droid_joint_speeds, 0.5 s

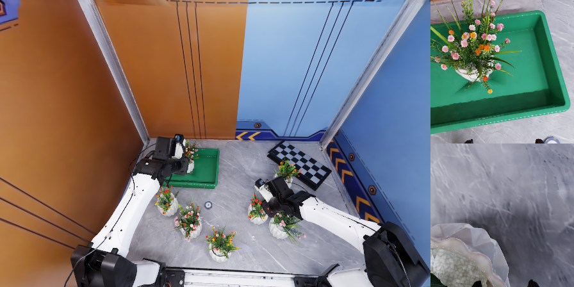R joints 32 87 50 -28 2 -7, 293 -134 71, 38 18 -91, 59 -80 9, 33. L joints -10 80 78 -46 1 0, 374 242 257, 65 -12 -75, -17 -99 1, 43. Camera -65 74 852, 68 4 -73, 4 -100 -1

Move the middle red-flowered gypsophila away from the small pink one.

[-0.01, 0.00, 0.00, 0.00, -0.01, -0.02, 1.00, 0.00, 0.00, 0.00, 0.00, 0.00, 0.00, 0.54]
